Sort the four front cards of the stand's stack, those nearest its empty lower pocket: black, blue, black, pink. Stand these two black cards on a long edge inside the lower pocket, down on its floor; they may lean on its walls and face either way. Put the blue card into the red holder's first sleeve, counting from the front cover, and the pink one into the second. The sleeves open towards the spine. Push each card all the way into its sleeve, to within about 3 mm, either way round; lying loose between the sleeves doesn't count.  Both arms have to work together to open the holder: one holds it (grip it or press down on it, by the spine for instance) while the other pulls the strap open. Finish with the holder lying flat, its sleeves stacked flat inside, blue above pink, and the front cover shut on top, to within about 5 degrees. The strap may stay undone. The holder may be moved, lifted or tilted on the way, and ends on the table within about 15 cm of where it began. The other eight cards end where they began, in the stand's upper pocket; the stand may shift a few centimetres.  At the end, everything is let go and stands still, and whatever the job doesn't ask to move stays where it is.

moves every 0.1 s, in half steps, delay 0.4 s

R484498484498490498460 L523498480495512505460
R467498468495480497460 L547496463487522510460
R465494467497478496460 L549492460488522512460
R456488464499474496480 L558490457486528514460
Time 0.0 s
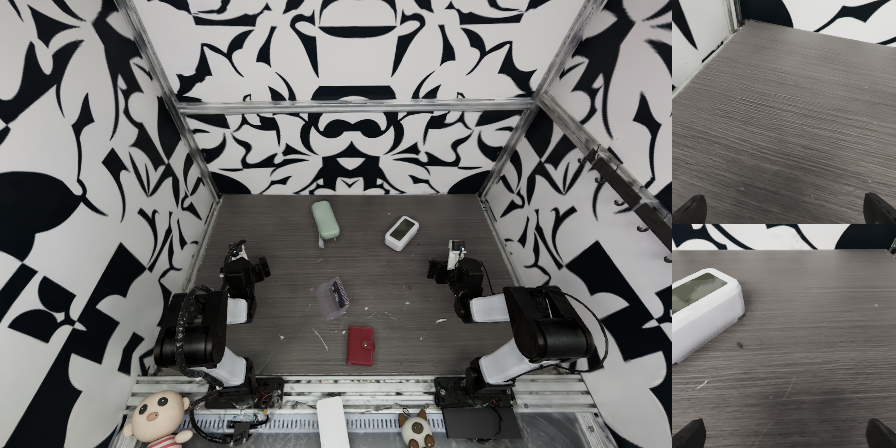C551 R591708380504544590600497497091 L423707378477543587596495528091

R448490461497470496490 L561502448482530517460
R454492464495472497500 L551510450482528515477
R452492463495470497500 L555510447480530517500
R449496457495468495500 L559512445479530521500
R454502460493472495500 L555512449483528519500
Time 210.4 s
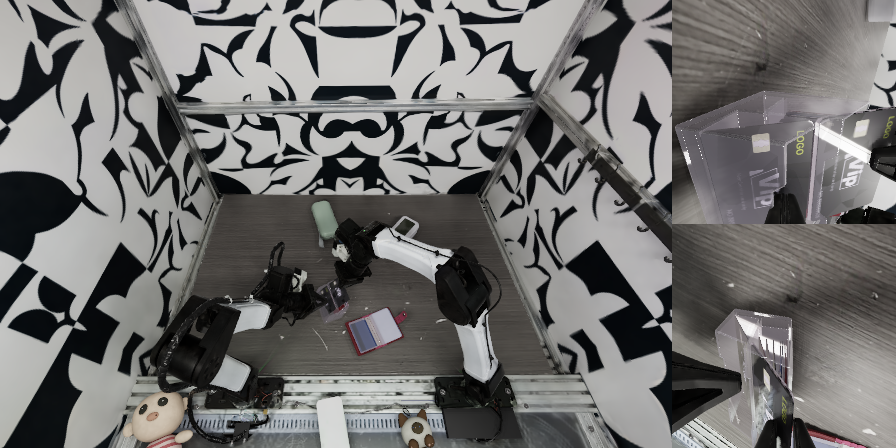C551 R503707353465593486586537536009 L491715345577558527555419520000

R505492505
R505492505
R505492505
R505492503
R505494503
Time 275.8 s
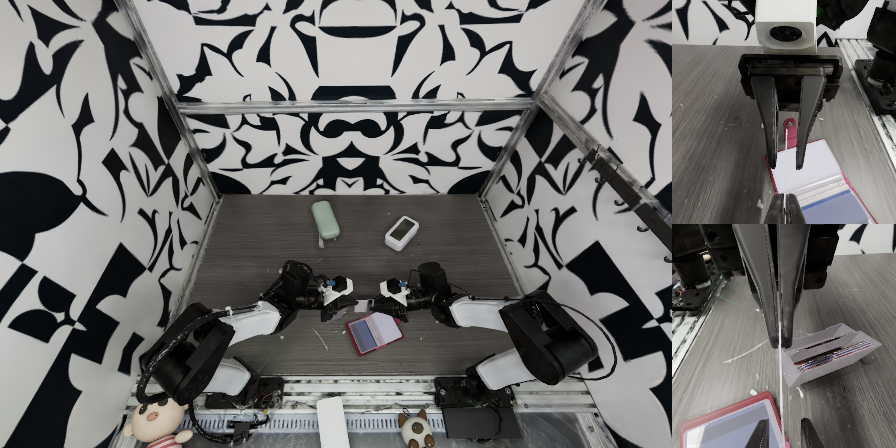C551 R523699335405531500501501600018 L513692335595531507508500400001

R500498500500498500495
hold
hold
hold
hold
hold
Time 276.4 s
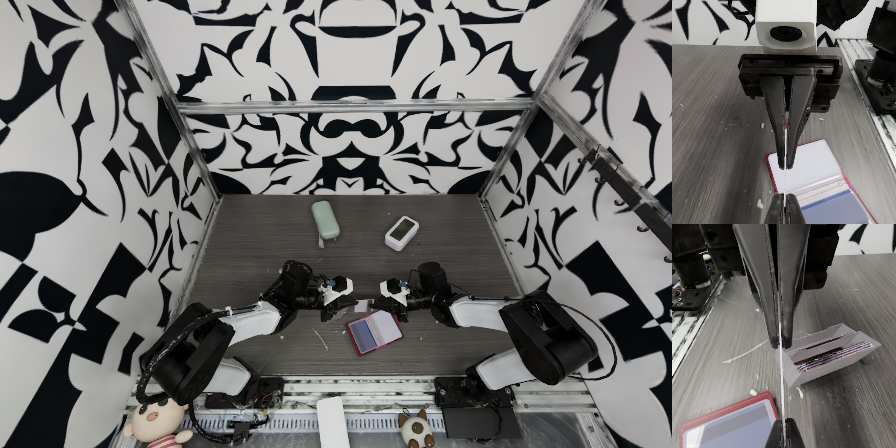C551 R523699335405531500500501600000 L513692335595531507508500400000

hold
hold
hold
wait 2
L500500500500498500524
L500500500500498500524
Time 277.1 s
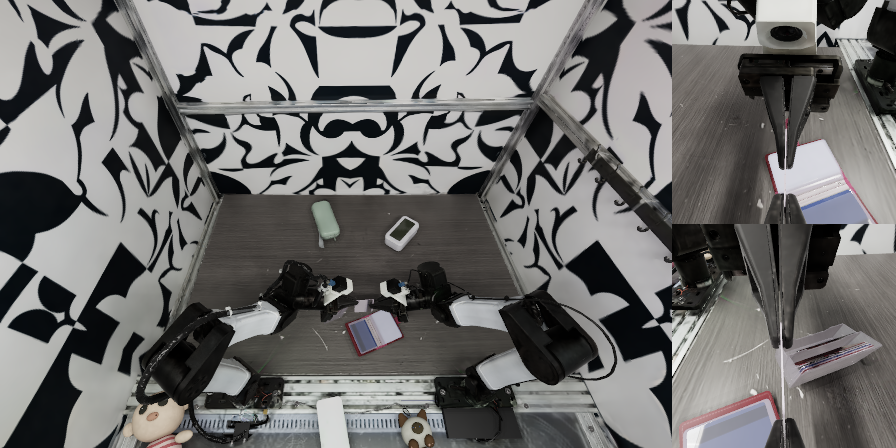C551 R523699335405531499500501600000 L513692335595531507508500400000

L500500498500500498514
hold
hold
L499502496
L479496493
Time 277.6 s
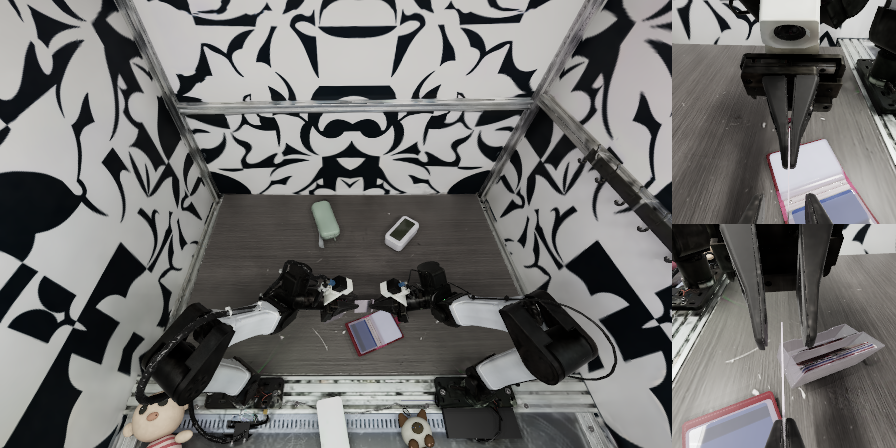C551 R523699334405531499499502600000 L513692335595531508508500400023

L458492490
R500498500488504498500 L454494489497500507540
R498496498473506494500 L463504481496502511540
R497494496460508490500 L472520476494504517540
R497494494454510487500 L475524479495502519528
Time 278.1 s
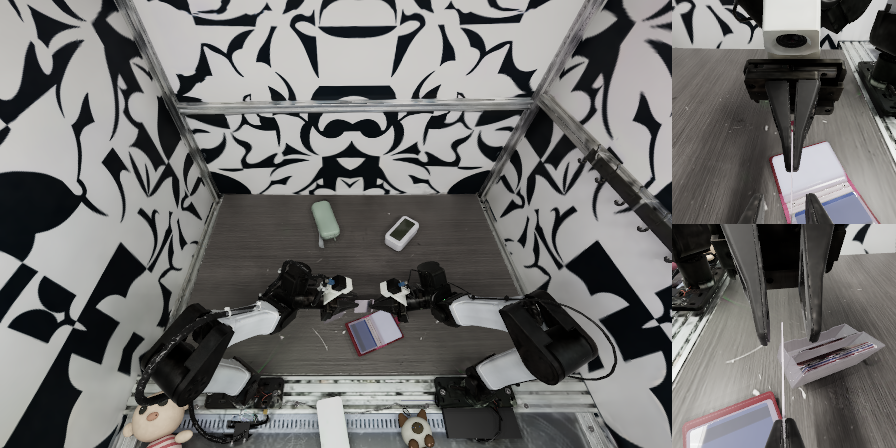C551 R523699334405531499499502600000 L512690336595530509509502400024

R499498490449510483500 L475524481497500519518
R500504488447510482500 L478524485499498518505
R500506488444512480500 L480524489499496518500
R502506486444512480500 L482528488499496518500
R502506484444510480500 L484530486501496518500
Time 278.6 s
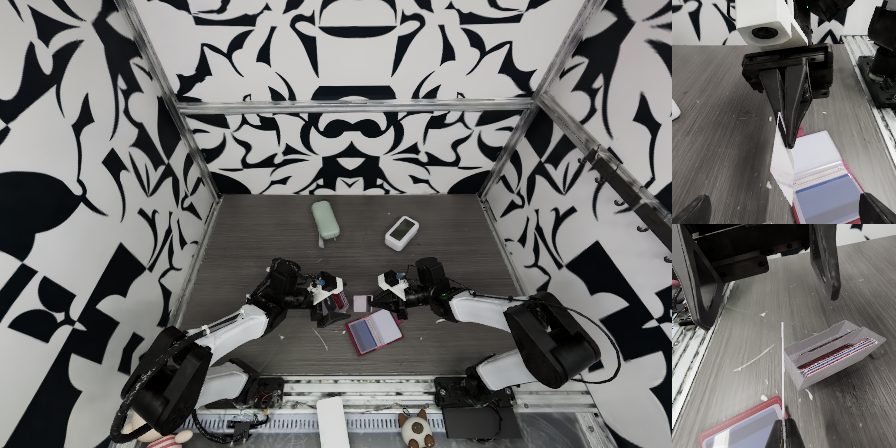C551 R523697335406533497503518598000 L506688334594533511510504401088

R502506486444510480500 L485530484501496518500
R502506486444510480500 L485534484501496520500
R502510484442510480500 L487540480499496520500
R501514482442510478500 L491546481497496521500
R501514480440510479500 L495546482497496521500
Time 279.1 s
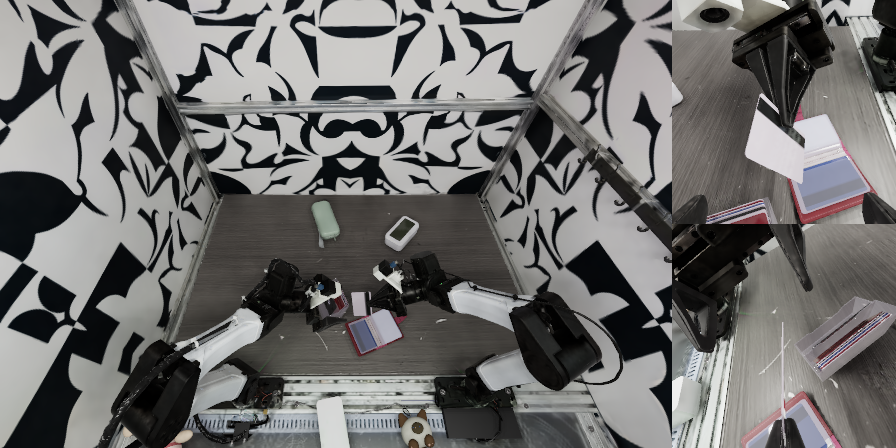C551 R522695335408539491511547588000 L503689333591540514512507401090

R501512482442508480500 L502542488499496520500
R501510482445508482500 L505540491499496520500
R503510481456506486500 L503536495499496518500
R501508480454506487500 L498530498496496515500
R501504480452504487500 L496522499496498511500
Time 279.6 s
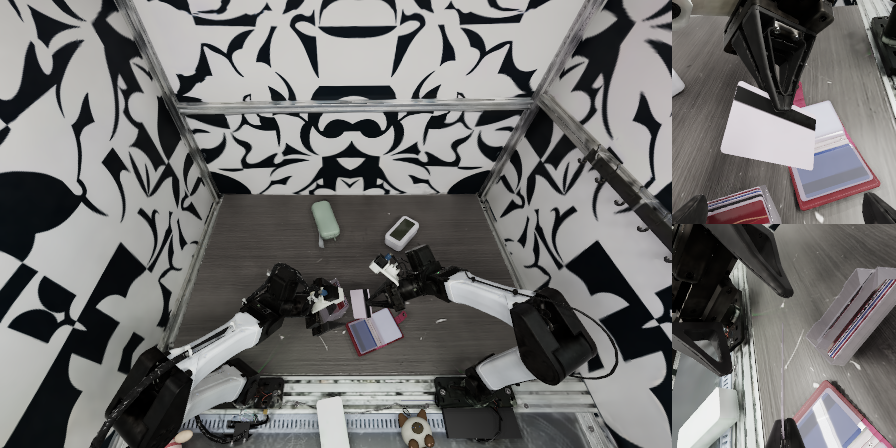C551 R521693334411543484521569569000 L503692331587546518514511402090

R497502482445506486500 L495516497497500507500
R497500480443506486500 L497514496497500507500
R498500476441506484500 L497514496497500507500
R498500476441506484500 L499512496497500505500
R501500478456504488500 L499508496
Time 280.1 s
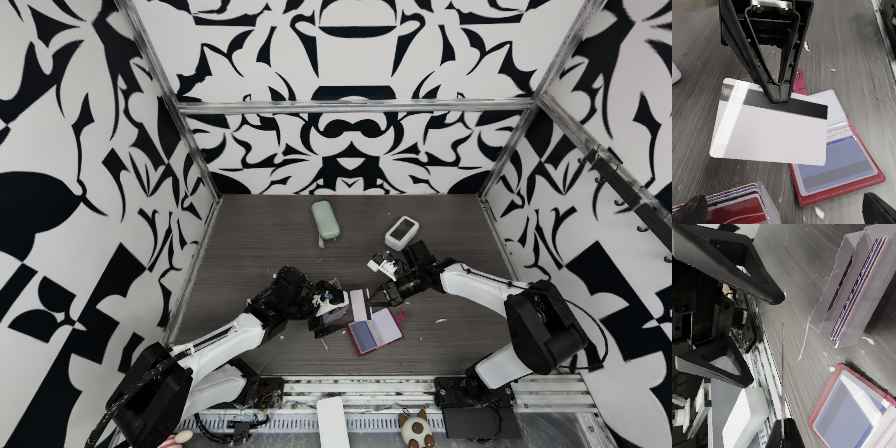C551 R521693334414546477531582548000 L504695331584551520515513402090

R503504477469502493500
R503504479481500495500
R502504484488498498500
R500504486490498499500
R500504488492498499500
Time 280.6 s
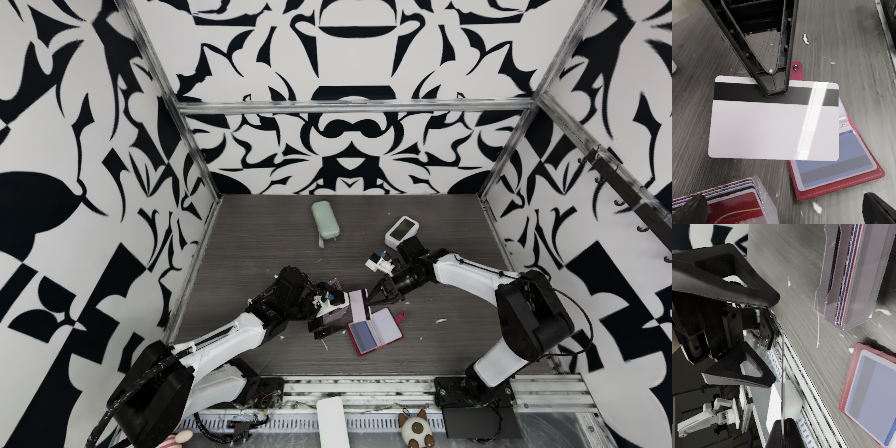C551 R520692333416544469539589522000 L503697330582554519515512402090

R501504490494498499500
R501506494
R501504496
hold
hold
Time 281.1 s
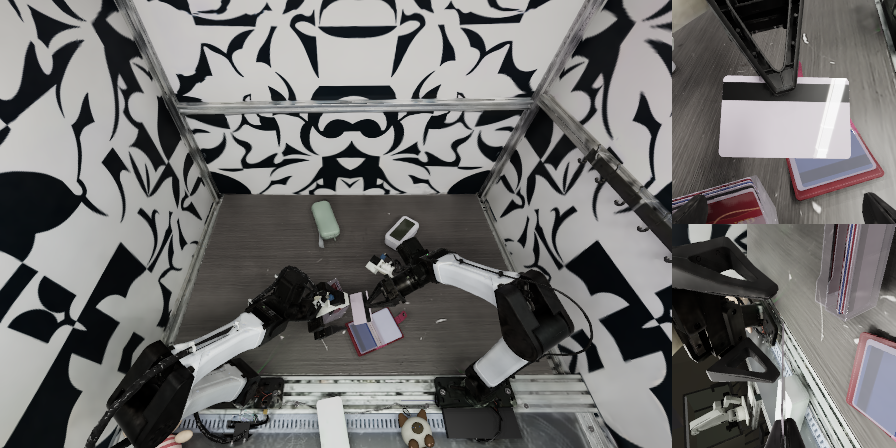C551 R520692331416544467540590517000 L503697330582554519515512402090

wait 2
L506502499
L512504498500502500500
L514506500
L517504504
L519500507
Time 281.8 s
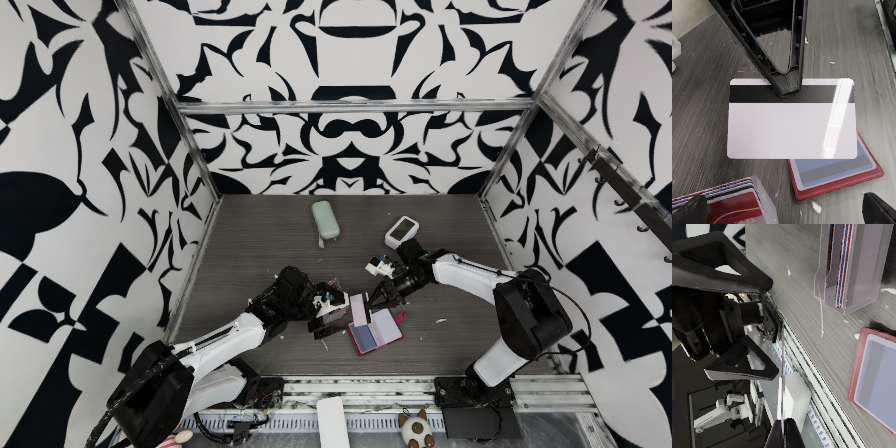C551 R520693331417543466541590515000 L503697330582554519515512402090

L519498507
L514494510
L508492511
L506492511
L503492510
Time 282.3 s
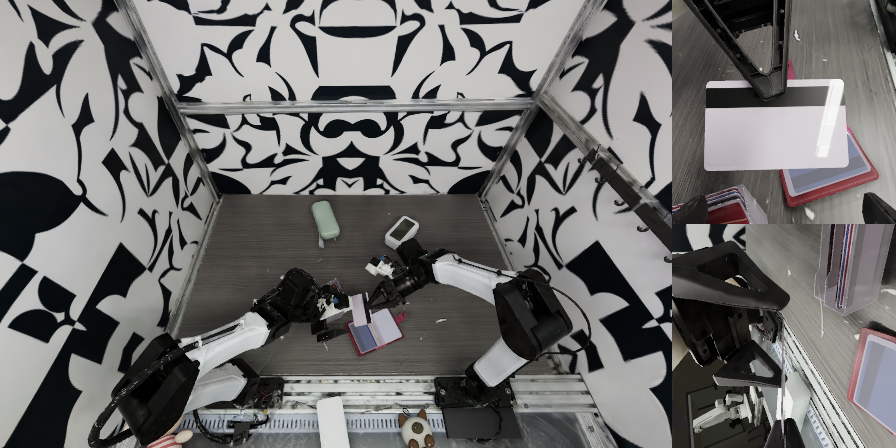C551 R520693331417543466540590516000 L506699329582555516512511401090

L503492508
L503494508
L503494508
L503494506
L503496504
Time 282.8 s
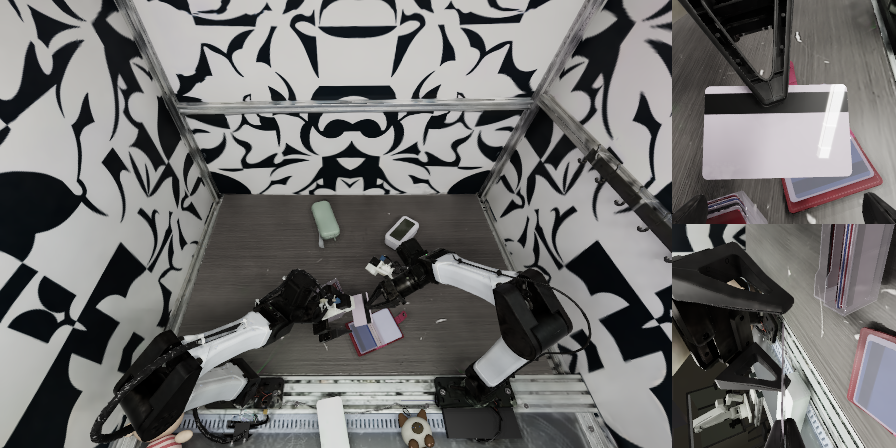C551 R520693331417543466540590516000 L507699329582555517513512402090

L500496502
hold
hold
L506494501
L512492502
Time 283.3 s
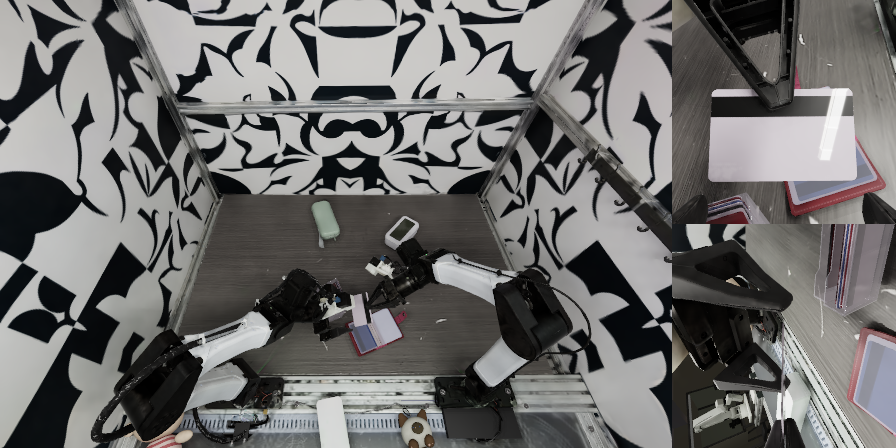C551 R520693331417543466540590516000 L507699330582554518514512402090

L512492502
L512496500
L512496500
L512496500
L512494502
L512494502
L512494502
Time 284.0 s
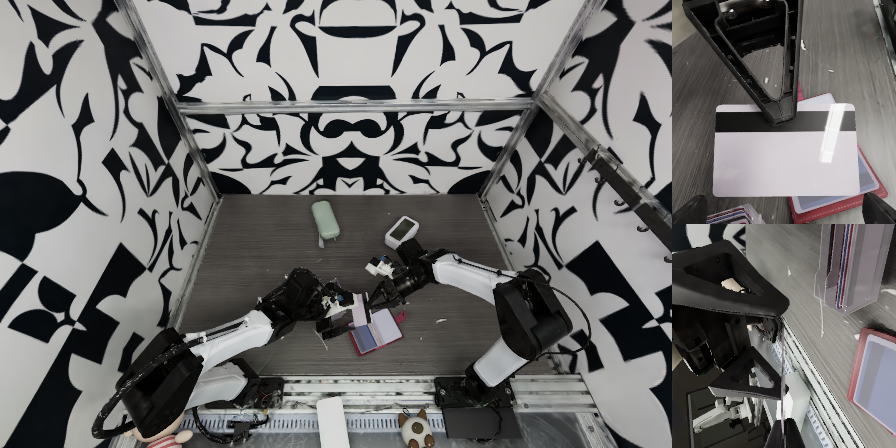C551 R520693331417543466540590516000 L509697330582554518514512402090

L508498501
hold
hold
hold
L499504496498500502500
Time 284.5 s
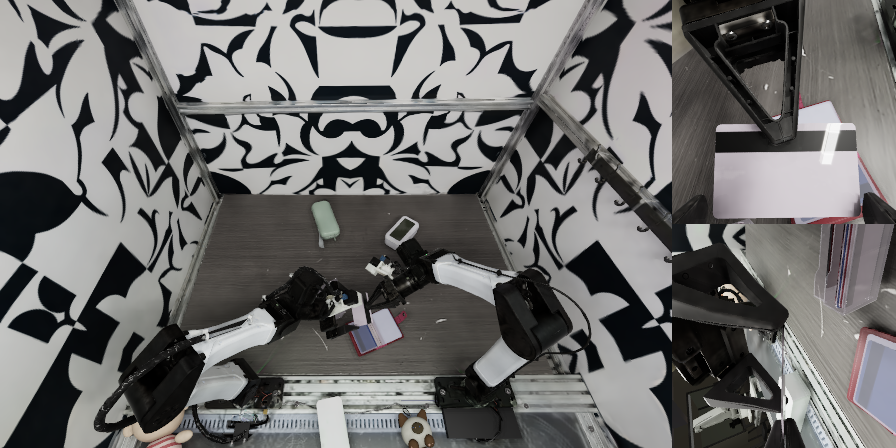C551 R520693331417543466540590516000 L512696330582553518514513402090

L499506496
L499506496
L499506496
L498506498
L498506498
L498504498
L498504498
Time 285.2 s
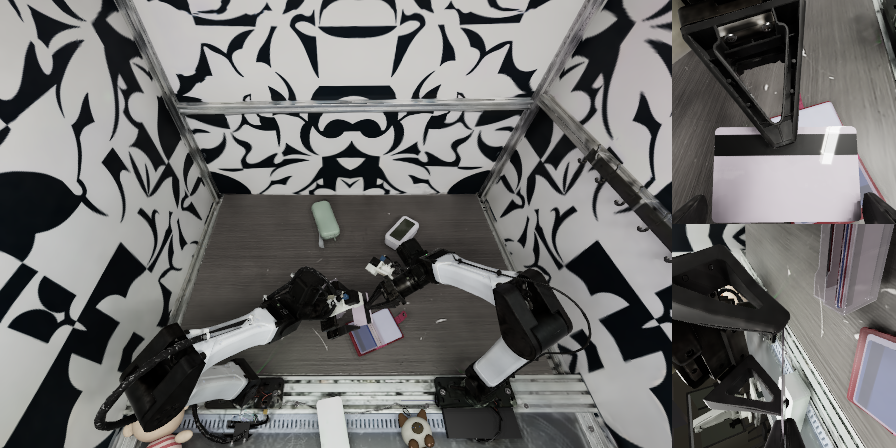C551 R520693331417543466540590516000 L512696330582554519514512402090

L498504498
L498504498
L498504498
L498504498
L498504498
L498504498
L498504498
L498504498
L498504498
L498504498
L498504498
L498504498
hold
hold
L498504498
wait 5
L500500500500500502495
L500500500500500502495
L500500500500500502494
L500498500500500500494
L500498500500502500494
L500498500500500500495
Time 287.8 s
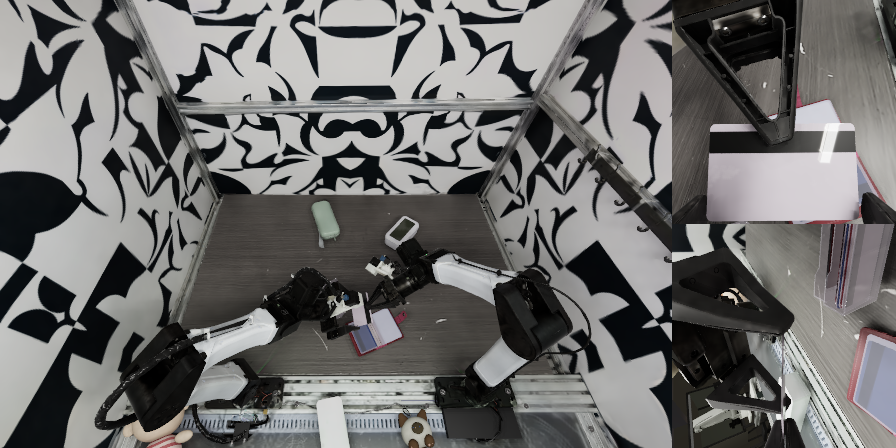C551 R520693331417543466540590516000 L512697330582555518514512402088

L502498500500502500507
hold
hold
hold
hold
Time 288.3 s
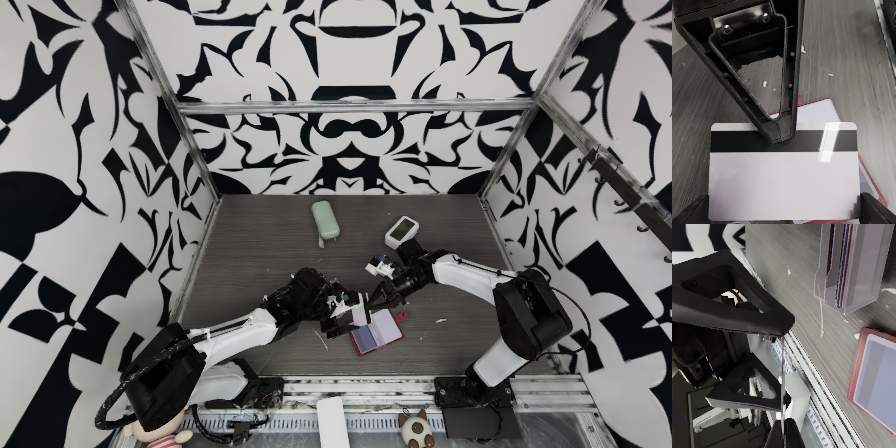C551 R520693331417543466540590516000 L512697330582555518514512402085

hold
R500500500500500500520
R500500500500500500520
R500500502500500500514 L502496500
L505492503
L505490503
L505490503
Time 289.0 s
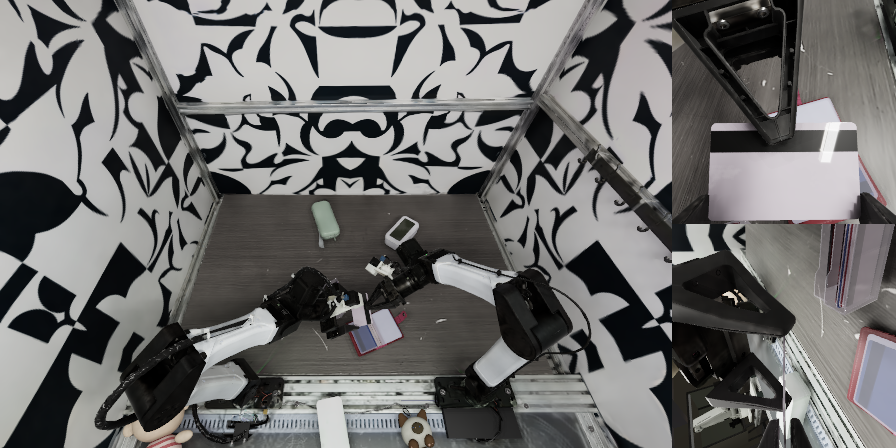C551 R520693331417543466540590516013 L512697330581556518514511402085

R509494505 L503490506
R517490508 L503492506
R522488509 L503492504
R522486511 L504494501
R519488505 L502496502
R519490503
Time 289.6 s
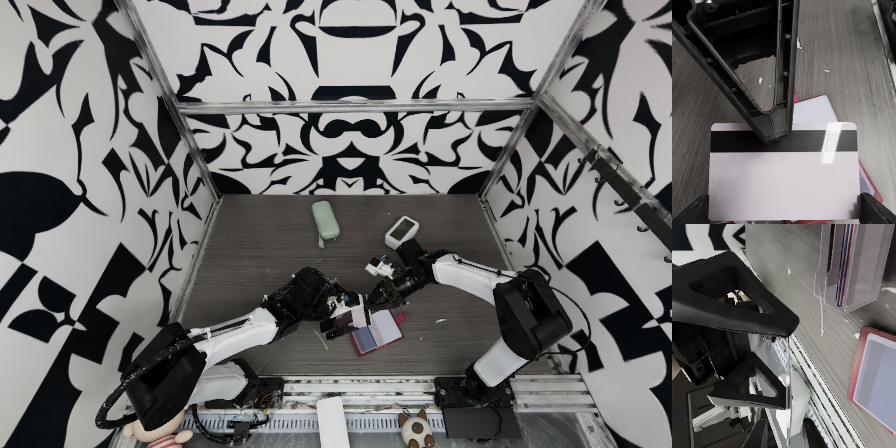C551 R521693330417544466540590516020 L512697329581556517513511401085

R517492504
R517492506
R513496504
R508500501494500499500
R504504499494500499500
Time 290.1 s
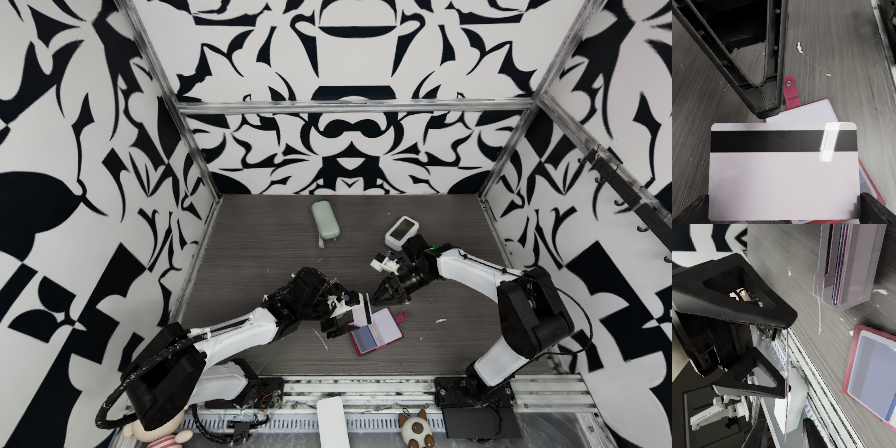C551 R524690333417544467540590518020 L512697330582555517513512402085

R502504500494500499500
R502504500494500499500
R502504500494500499500
hold
hold
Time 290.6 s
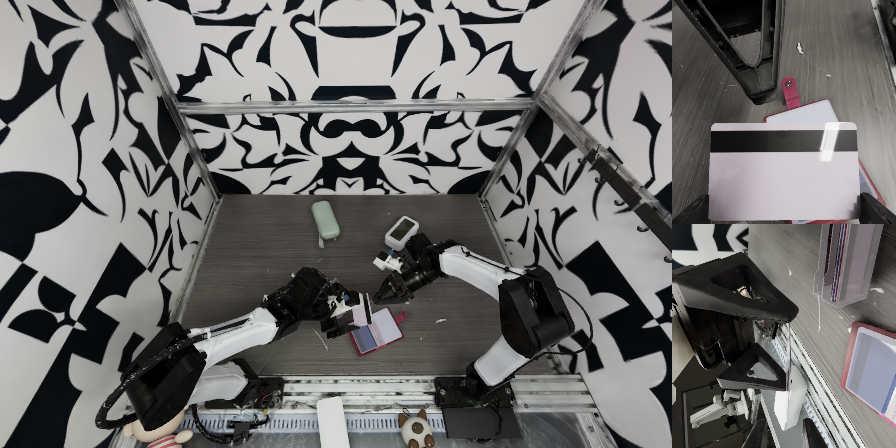C551 R526689333417544467540590519020 L512697330582555517513512402085

hold
hold
hold
hold
R512516500502500498500 L501512494494494513500
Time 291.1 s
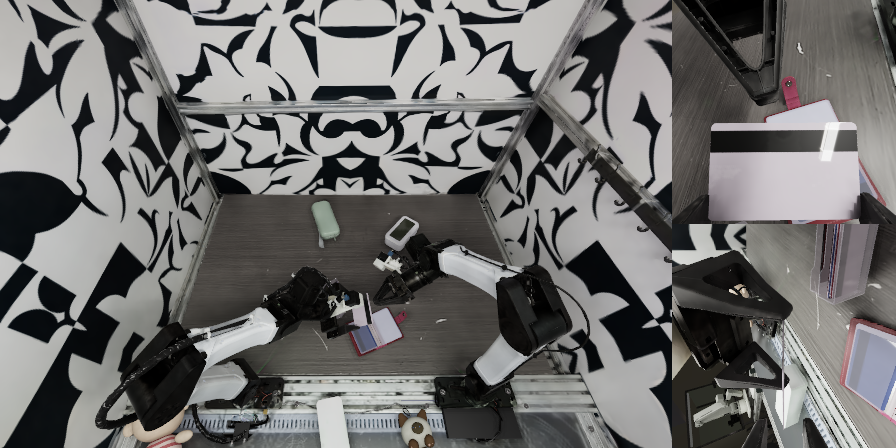C551 R526690333417544466541590517020 L512697330582555517513512402085

R524534498503498493500 L504522487488488526500
R534550495502498490500 L503534481483484537500
R540564486504496485500 L497546482478478546500
R544570481504494483500 L487564482475476552500
R544572481505494481500 L481568481474474554500
R542568484505492481500 L479564481475474552500
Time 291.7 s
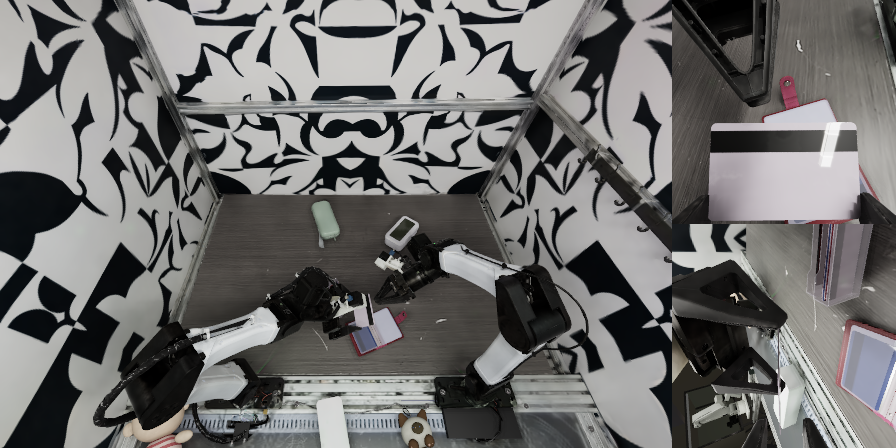C551 R528691334417544466540590517020 L514696329579558518513511402085

R540562482506492483500 L477558483477476548500
R534554483506494485500 L476550485482478541500
R526542482504494487500 L474540490487484532500
R522536485504494489500 L474534488488488528500
R519534489504496489500 L478530489490490526500
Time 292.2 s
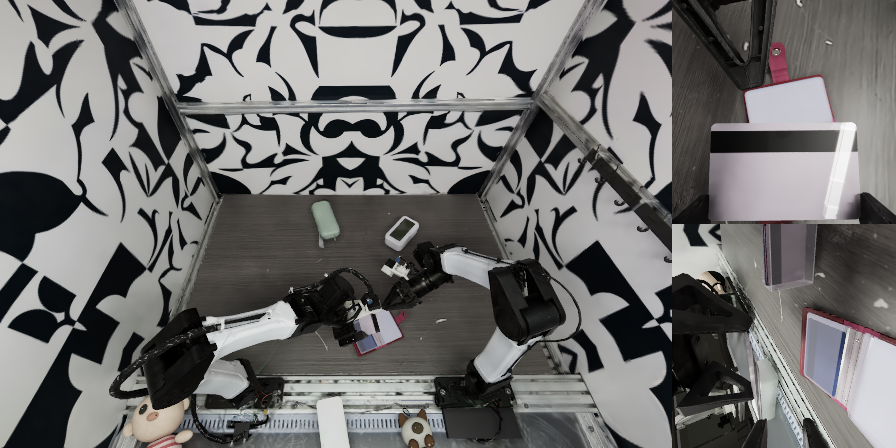C551 R534701333420550466546587520020 L517702325561578516521504402085

R521536489502496490500 L484528488489490524500
R521536489502496490500 L484528488489492524500
R521534489502496490500 L482528488491492524500
R520532487502498490500 L482528488491492524500
R518530487501498490500 L482526487491492522500
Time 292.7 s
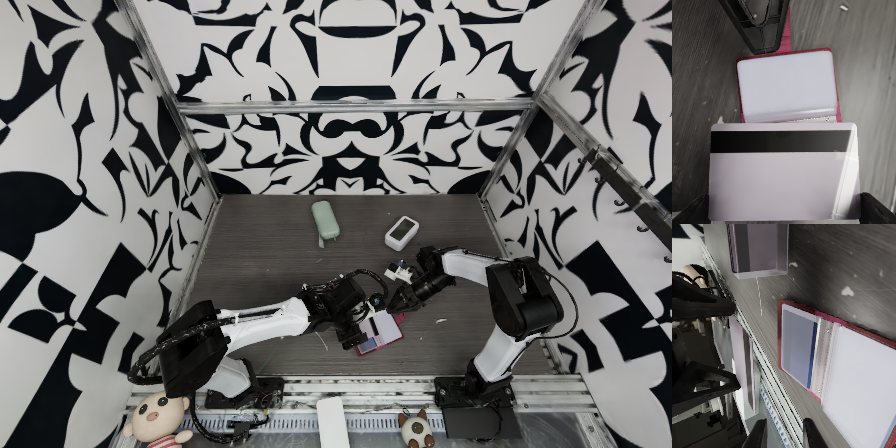C551 R538706332423553466548584523020 L516706324548586515528501404085

R514526488501498490500 L482522490492494517500
R511520490501498492500 L483520492496496515500
R508518489499498492500 L483518492496498513500
R508516487499498494500 L485518492498498512500
R508516487499498494500 L485516494498498510500
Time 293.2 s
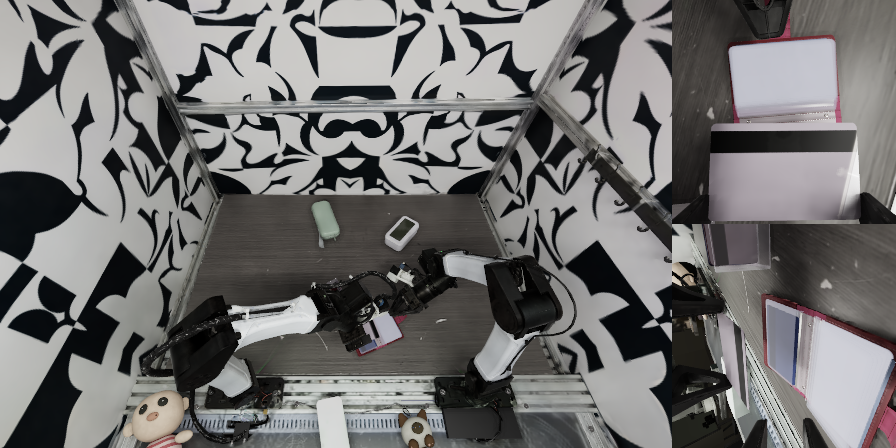C551 R540709332424556466550583524020 L516708322541590513531499405085

R508516487499498494500 L487514494497498508500
R507514491499498494500 L490508498499500506500
R503508495 L494504499
R502504498
hold
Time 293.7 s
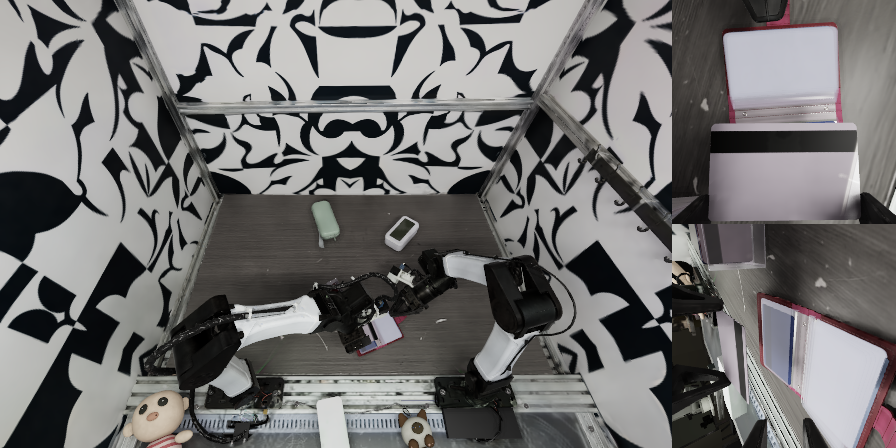C551 R540710332425557466551582524020 L515709322538592512532499405085

hold
hold
hold
R495518495500506500500 L502518498
R493534491500512500500 L501532496498502502500
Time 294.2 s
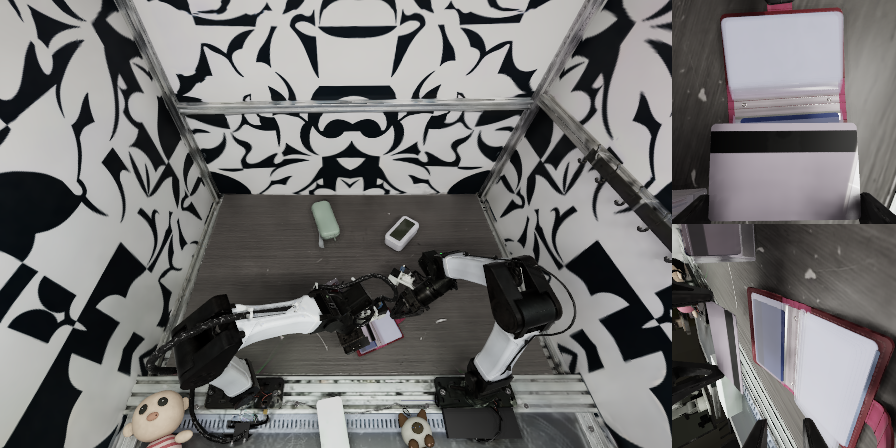C551 R541711331426558466553581525020 L514710321536593512533499406085

R491532493498512500500 L501534496
R489522508502510502500 L499540494
R487512518505506503500 L497540494
R490510514503504504500 L497536494
R493514507 L500534498
R492514503 L502528500
R494514503 L502524500
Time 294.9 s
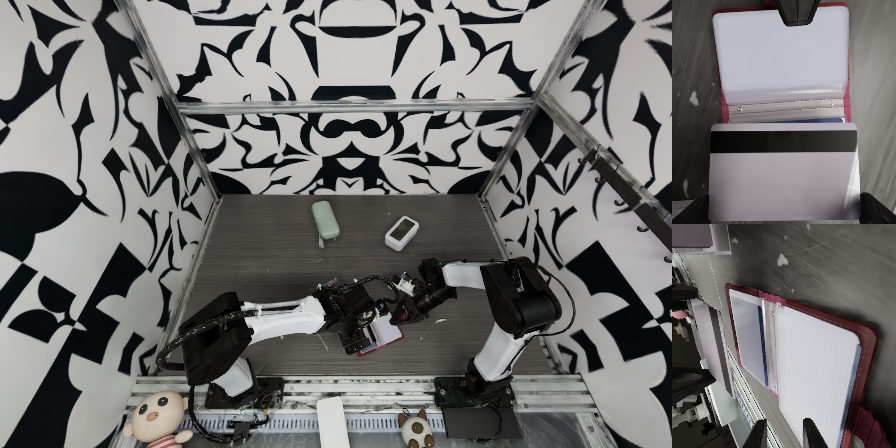C551 R541717328426559468555581521020 L515714321535593511532499405085

R494506503 L497520496
R496504503 L495516495
R496504503 L497516496
R496504503 L502516498
R496504503 L504518499
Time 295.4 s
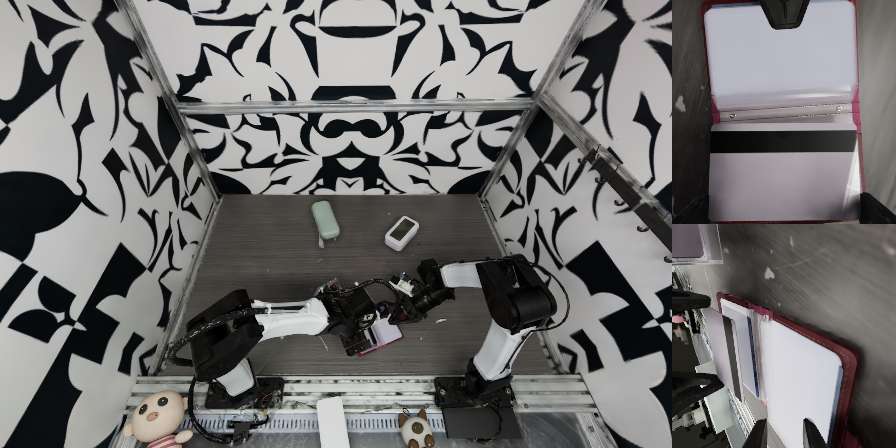C551 R541720329425558469554581521020 L516718322535593511532499405085

R498504502 L508512501
R498504502 L510506502
L511500504
L511498504
L508498503
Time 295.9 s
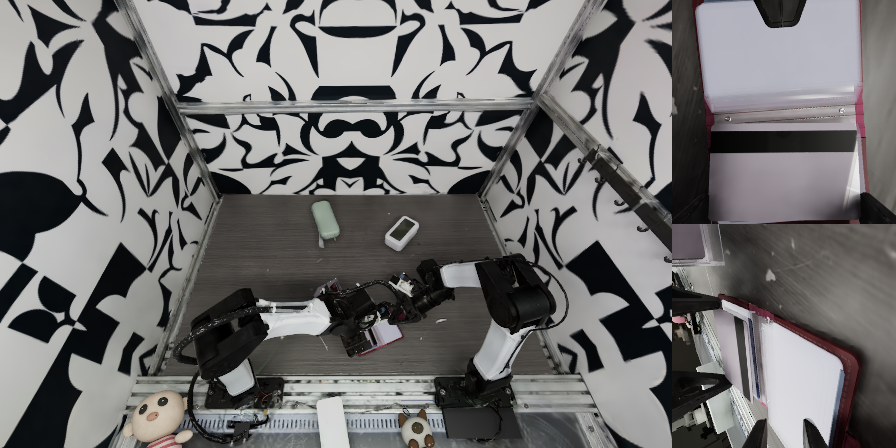C551 R540720330424558470554582521020 L516720321534594510532499405085

L507498503
L507498503
L506498501
hold
hold
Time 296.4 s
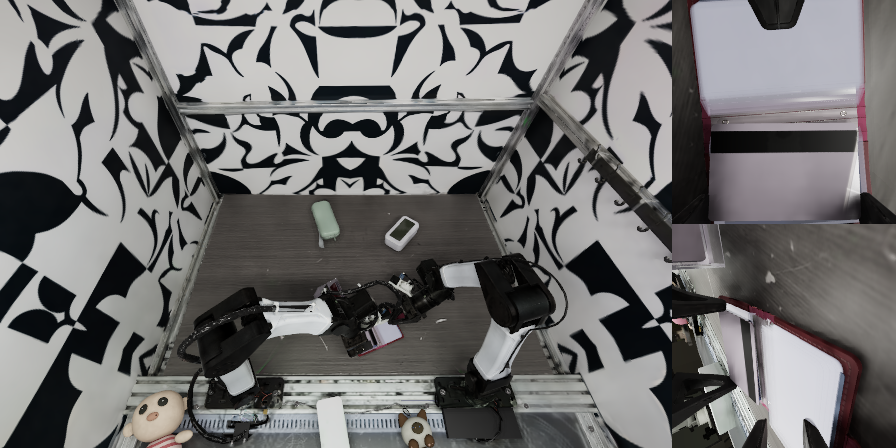C551 R540720330424557470554582520020 L517720322533594510532499405085

hold
hold
hold
L500502502500502502500
L504502501
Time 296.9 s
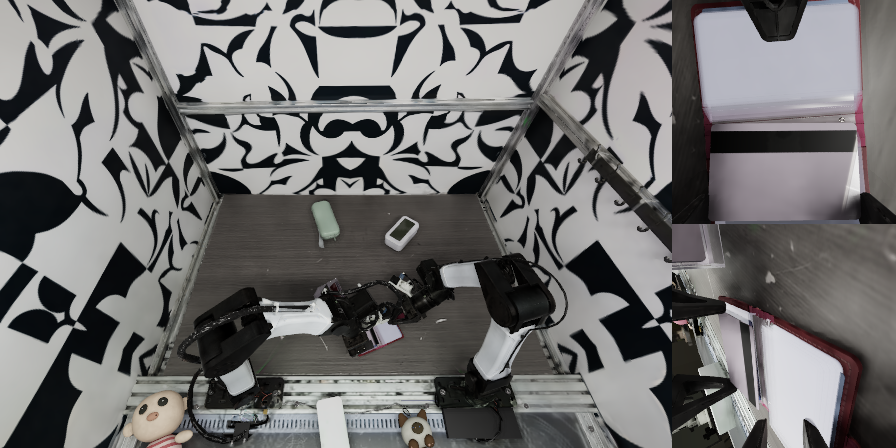C551 R540720330424557470554582520020 L517720322535593511531499405085

L507502503
L507502503
L504500501
hold
hold
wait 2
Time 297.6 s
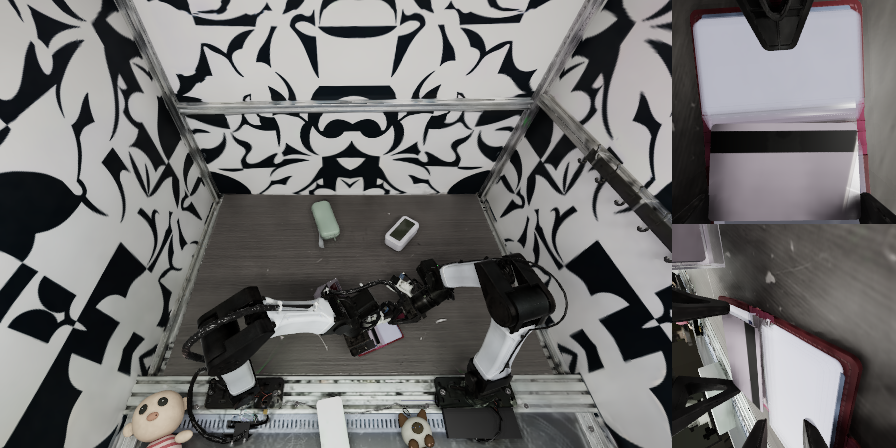C551 R540720330424557470554582520020 L519721322534593511532499405085

L502500502
L507500503
L509500505
L509500505
L510498502
L510498502
L508498503
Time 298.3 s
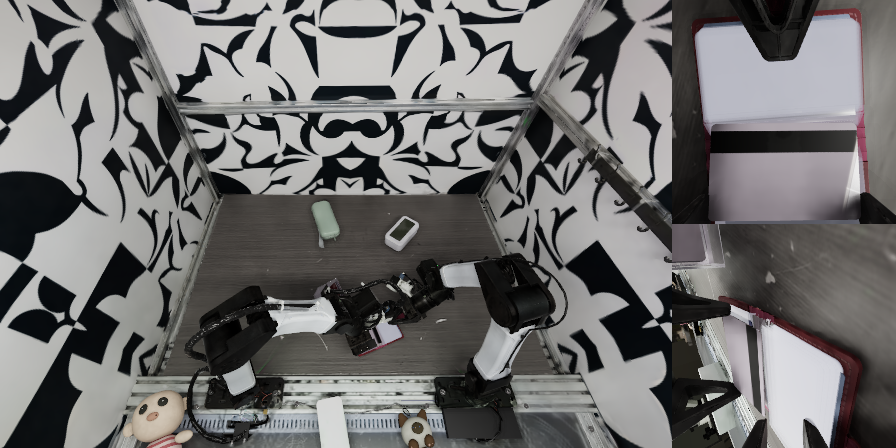C551 R540720330424557470554582520020 L520720323535593511531499405085

L507498503
L507498503
L507498503
L507498503
L507498503
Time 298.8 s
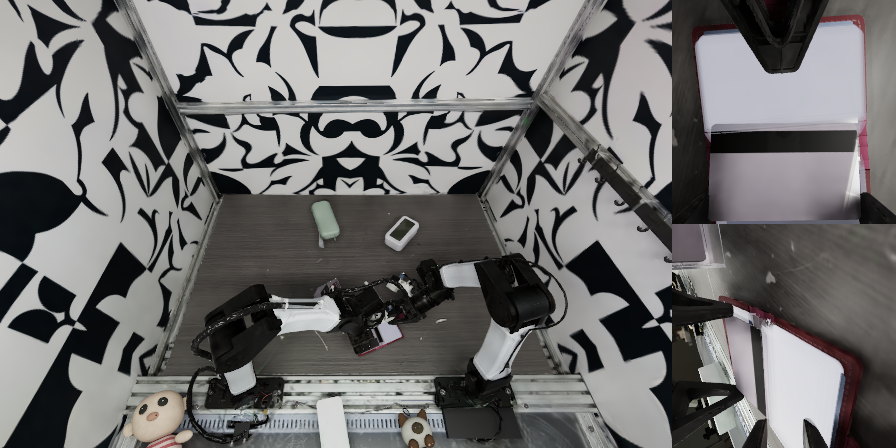C551 R540720330424557470554582520020 L521720323533594511531500405085

L507498503
L507498503
L507498503
L505498503
L505498503
L505498503
L505498503
L505498503
L505498503
L505498503
L504498501
L504498501
L504498501
L504498501
L504498501
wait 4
L507500503501496494500
L510504502504494485500
L515504504504490483500
L516504502503490481500
L514500502504490485500
L516500500502488488500
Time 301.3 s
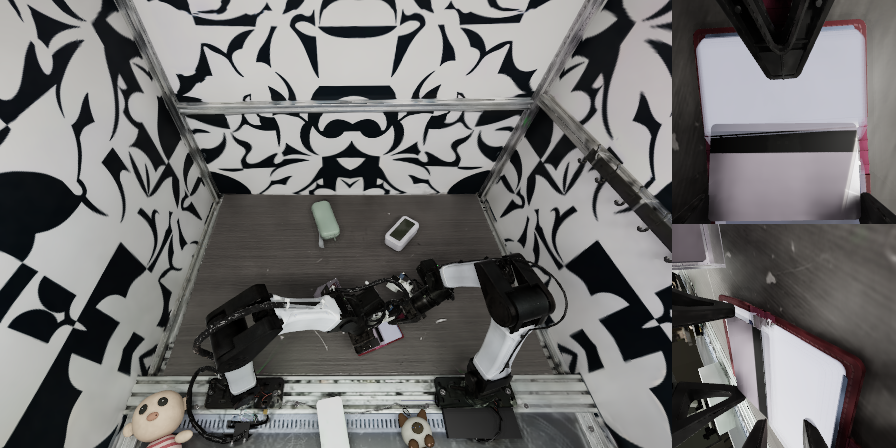C551 R540720330424557470554582520020 L522721324534593511532500405085

L512498500503490492500
L510498499501492492500
L508498499501494494500
L506498499501494494500
L506496499501494494500
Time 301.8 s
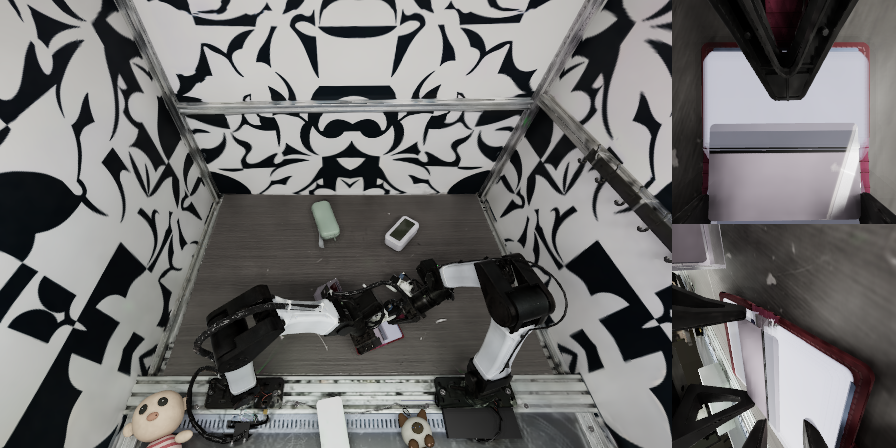C551 R540720330424557470553582521020 L524722325540591515535500406085

L506496499501494494500
L506496499501496494500
L504496499
L504496499
L502496500
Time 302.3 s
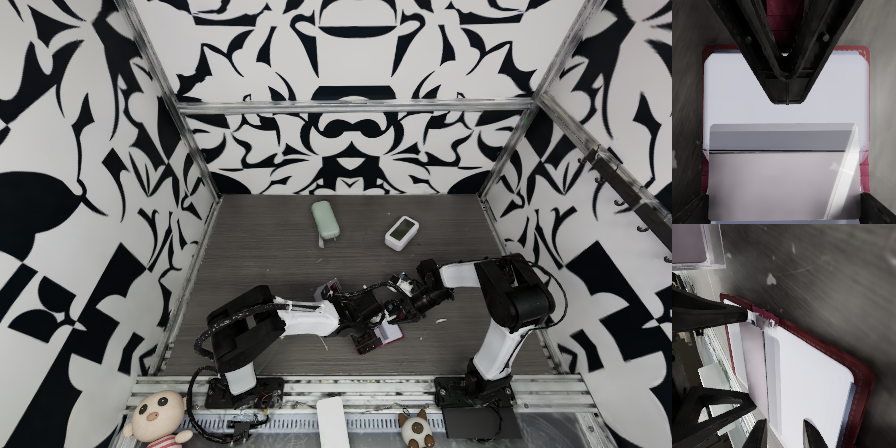C551 R540720330424557470553582521020 L524722325540590516536500407085

L502496500
R502508500 L502496500
R502514500 L502496500
R502514498 L502496500
R502514498
